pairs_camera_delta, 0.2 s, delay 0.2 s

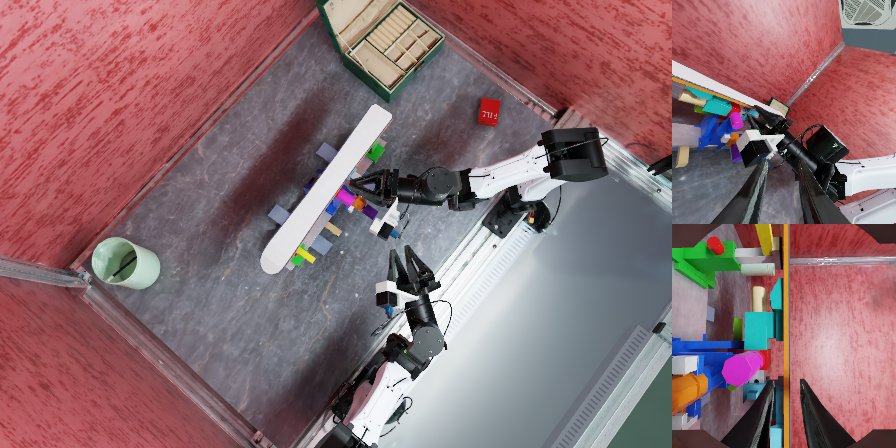R 44 -85 1147, -99 -10 2, 0 -19 -98, 24. L 135 62 1069, -29 -95 8, 73 -28 -62, 29. Camera 1323, 0 -20 -98

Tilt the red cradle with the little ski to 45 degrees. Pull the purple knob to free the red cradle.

R: position x=+0 y=+0 z=-1 rotation rx=+0.0 ry=-0.1 rz=+0.0 grip=-1 | L: position x=+38 y=-25 z=+38 rotation rx=-6.7 ry=+6.2 rz=+0.1 grip=+1
